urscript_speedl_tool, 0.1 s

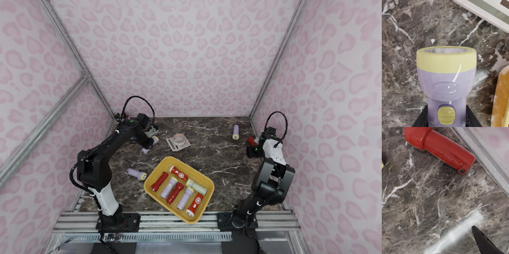R 384 795 435, 0 96 26, 100 -2 5, 62. L -257 767 478, 11 98 15, 84 -1 -54, 37. Camera 898, 0 77 63, 100 0 0

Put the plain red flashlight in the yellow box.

speedl(in_tool([0.093, 0.234, 0.034, 0.12, 0.02, -0.22]), a=5) # right
rq_move(87) # right
speedl(in_tool([0.000, 0.000, 0.000, 0.00, 0.00, 0.00]), a=5) # left
rq_move(255) # left
